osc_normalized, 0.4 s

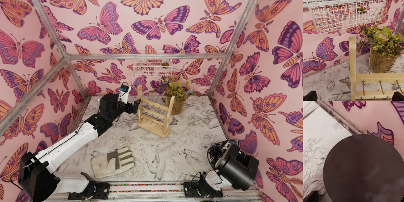R 207 -500 15, 60 -51 -61, -66 -75 -3, 91. L 384 77 337, 86 -46 -23, -48 -88 -3, 91. Camera -129 -28 851, 69 -1 -72, -1 -100 0

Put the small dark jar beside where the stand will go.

[0.074, -0.066, -0.073, -0.015, -0.016, 0.011, -0.98, 0.000, 0.000, 0.000, 0.000, 0.000, 0.000, -1.00]
